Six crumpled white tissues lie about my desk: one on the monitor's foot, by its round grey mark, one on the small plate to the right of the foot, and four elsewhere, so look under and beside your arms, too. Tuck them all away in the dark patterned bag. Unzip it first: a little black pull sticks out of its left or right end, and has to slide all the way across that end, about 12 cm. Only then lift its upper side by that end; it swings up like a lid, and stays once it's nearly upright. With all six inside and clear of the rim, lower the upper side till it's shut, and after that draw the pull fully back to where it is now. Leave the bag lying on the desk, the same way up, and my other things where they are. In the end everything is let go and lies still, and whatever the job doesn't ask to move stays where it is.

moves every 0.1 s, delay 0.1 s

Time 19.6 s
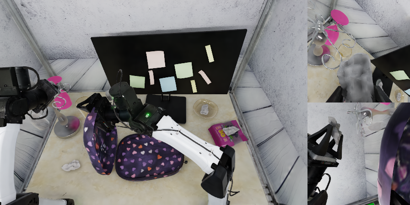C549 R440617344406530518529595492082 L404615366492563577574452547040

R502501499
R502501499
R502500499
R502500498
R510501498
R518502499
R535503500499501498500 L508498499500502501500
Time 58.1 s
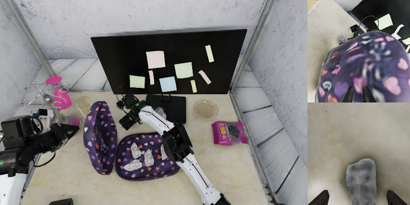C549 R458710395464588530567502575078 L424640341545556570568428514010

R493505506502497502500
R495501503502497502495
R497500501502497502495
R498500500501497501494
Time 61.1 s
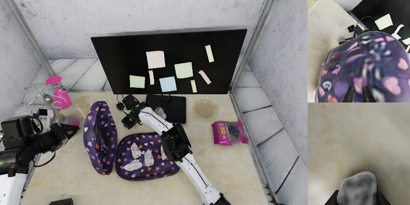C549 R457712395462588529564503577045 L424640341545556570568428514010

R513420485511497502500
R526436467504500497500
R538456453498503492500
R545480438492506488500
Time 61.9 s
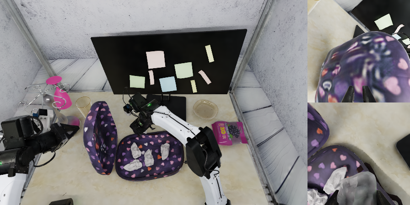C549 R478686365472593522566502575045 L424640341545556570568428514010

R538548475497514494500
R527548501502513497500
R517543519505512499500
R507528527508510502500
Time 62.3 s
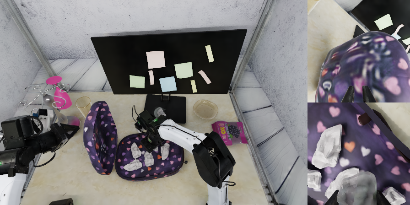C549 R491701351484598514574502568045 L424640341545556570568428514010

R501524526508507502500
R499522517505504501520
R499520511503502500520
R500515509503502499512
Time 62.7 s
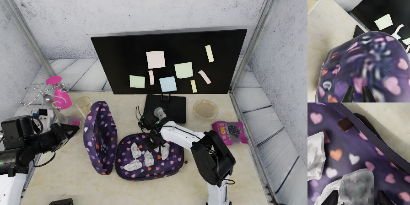C549 R492705356482596520577501564058 L424640341545556570568428514010

R501513508502502499500
R502513507502502498500
R503513506501502498500
R503512505501502498500
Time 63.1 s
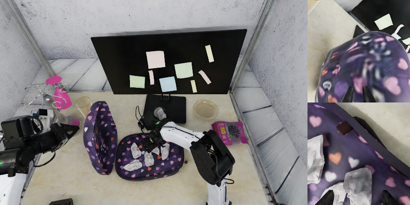C549 R492707357482596522577501564064 L424640341545556570568428514010

R502508504
R501503503
hold
hold
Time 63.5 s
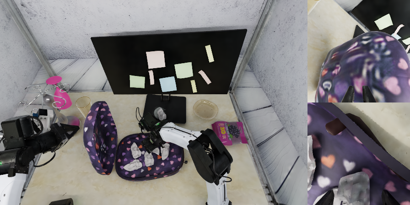C549 R492709358483596523578499562064 L424640341545556570568428514010

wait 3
R501491498
R502483497
R506468494502506500500
R508451494506511501500
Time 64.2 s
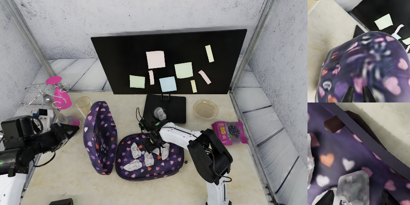C549 R493710357485597521579499562064 L424640341545556570568428514010

R511436510513517504514
R514428527518520506514
R516442549521522509508
R520457565522523511500
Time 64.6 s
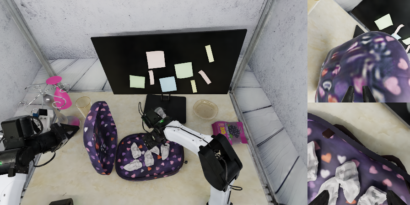C549 R496698359487594530586495551077 L424640341545556570568428514010

R523476573523523511500
R519485577525521512500
R511498566523516509500
R508510554520513506500
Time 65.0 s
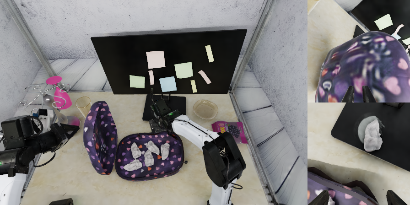C549 R505691381489584553596496526077 L424640341545556570568428514010

R504511537516508503500
R501506527515505502500
R498496519512503502500
R497490514510502502500
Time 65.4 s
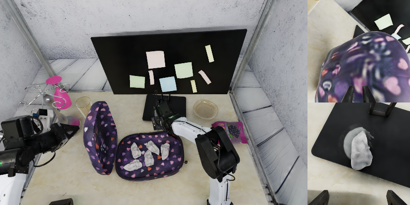C549 R508698390493578562598495517077 L424640341545556570568428514010

R497489511507501502500
R498491508505501501500
R498494506504501501500
R499494505503501500500
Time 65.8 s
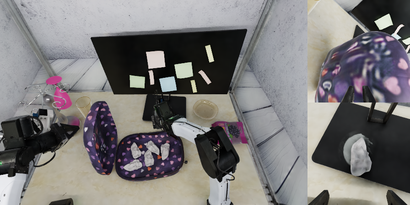C549 R508697392493575566599495516077 L424640341545556570568428514010

R498495504
R498497502
R498497502
R498498502
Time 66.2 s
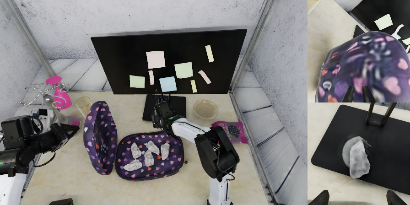C549 R508696393493573568599495515077 L424640341545556570568428514010

R498498501
R498498501
R499498501
R499497502
R499498501
R499498501
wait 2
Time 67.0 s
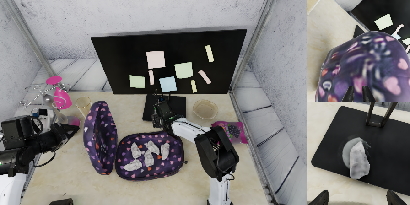C549 R508696394494573568599495515077 L424640341545556570568428514010

R500501503503496501500
R501503505505493501500
R500507507509487501500
R503513508511483501500
R501514512512480501500
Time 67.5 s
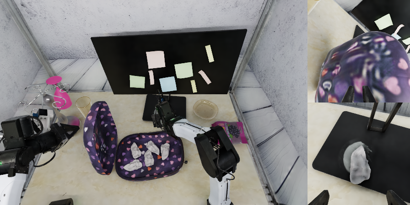C549 R508697396489569571598496519077 L424640341545556570568428514010

R496511516514479501500
R489513520512482501500
R485518520509486501500
R484519519505490500500
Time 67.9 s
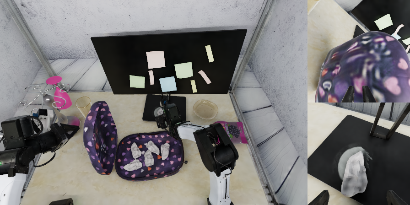C549 R510703401479562575595494531077 L424640341545556570568428514010

R485516521504493500500
R489505517505495501500
R493500512505496501500
R496500505503496501495
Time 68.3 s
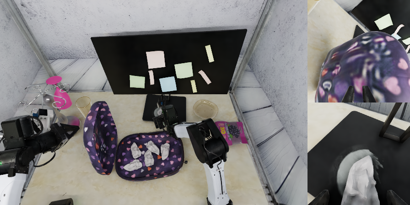C549 R506710406476561575593493535077 L424640341545556570568428514010

R497500503502496501495
R497500502502496500494
R498500501502497500494
R498500501502497500494
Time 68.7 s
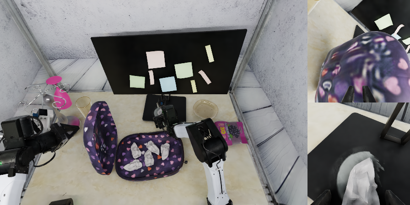C549 R506710406475560576593494536071 L424640341545556570568428514010

R498500500501497500494
R498501500501497500494
R499502499500497500494
R500502499500498500494
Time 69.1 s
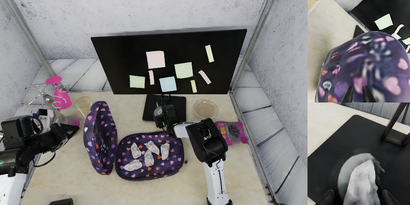C549 R505709407474559576593493537064 L424640341545556570568428514010

R500502499500499500494
R500502499500500500494
R500502498499500500494
R501503498499500499494
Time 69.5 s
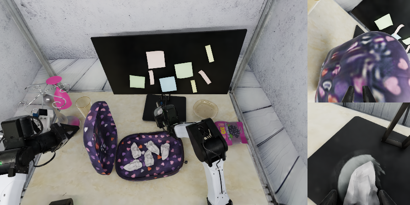C549 R505709407473558577592493538055 L424640341545556570568428514010

R501503498499500499494
R500503498499500499494
R501503498499500500494
R501502498499500500494
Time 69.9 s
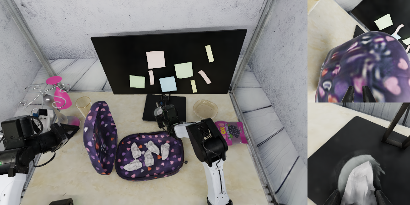C549 R505709407472558577592493538047 L424640341545556570568428514010

R501503498499500500495
R501495495499500499495
R501486493500499499507
R495467491503495496500
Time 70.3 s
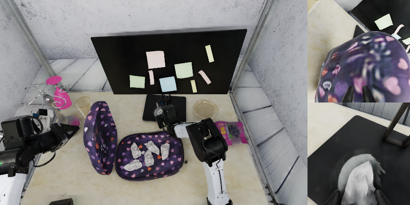C549 R505710407473559576592493538046 L424640341545556570568428514010

R489448489507490493500
R481429483510482490500
R472418476511475487500
R470428464507469482500
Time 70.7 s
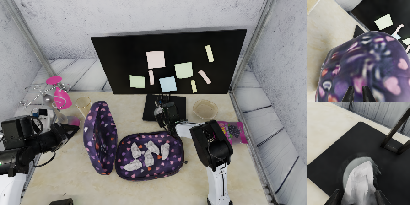C549 R504700403470558575587485546046 L424640341545556570568428514010

R471442455503465478500
R480461447499463475500
R488475440495462473500
R495483433493460475500
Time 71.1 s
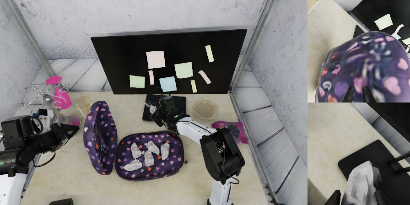C549 R497686393460561568568470567046 L424640341545556570568428514010

R498483429492459479500
R499487425492457483500
R499490424492455486500
R500501424491455488500
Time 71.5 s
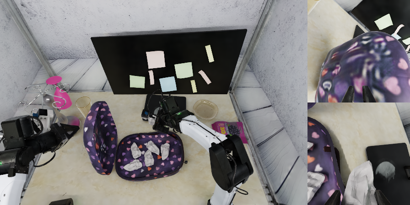C549 R498686372454578542525466590046 L424640341545556570568428514010

R501509425490455490500
R504515425488456492500
R508520422485457493500
R512524422481461495500
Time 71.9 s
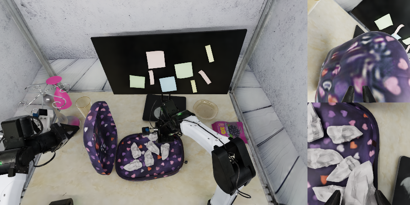C549 R500691354452587515483474595046 L424640341545556570568428514010

R514525423478465496500
R512527434479472497500
R510528444481477497500
R506523459486484498500
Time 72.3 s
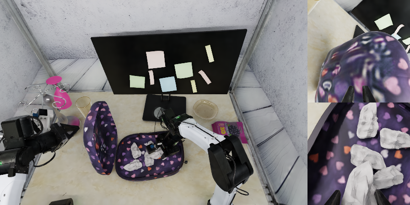C549 R505699337457589487453491588046 L424640341545556570568428514010

R503516472490490500500
R501507481493495501519
R499502485495497501519
R499499488495498501512
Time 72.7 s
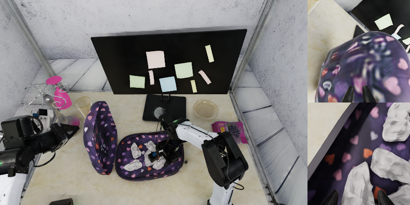C549 R507706331461589477445497584053 L424640341545556570568428514010

R499498488495498501500
R499497487495498501500
R499497487495499501500
R499497487495499501500
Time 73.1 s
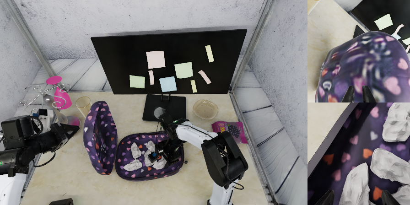C549 R507706332460589477444496583064 L424640341545556570568428514010

R499496487494499500500
R500496489495499500500
R500496491496499500500
R501497495
